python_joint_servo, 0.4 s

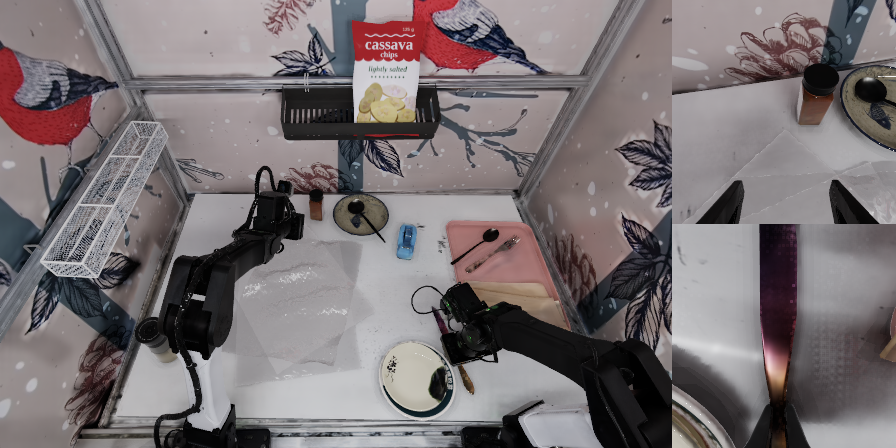R joints 23 78 33 -39 2 10, 194 -229 15, 11 2 -99, 23 -97 1, 11. L joints -12 113 75 3 0 0, 537 189 127, 80 -16 -58, -20 -98 0, 62. Camera -120 63 887, 64 0 -77, -1 -100 0
right.servo_j([0.401, 1.362, 0.584, -0.681, 0.039, 0.169])
right.gripper.move(0.011)
left.servo_j([-0.212, 1.976, 1.316, 0.044, -0.003, 0.006])
left.gripper.move(0.062)

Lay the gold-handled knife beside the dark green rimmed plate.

right.servo_j([0.398, 1.364, 0.582, -0.676, 0.025, 0.162])
right.gripper.move(0.000)
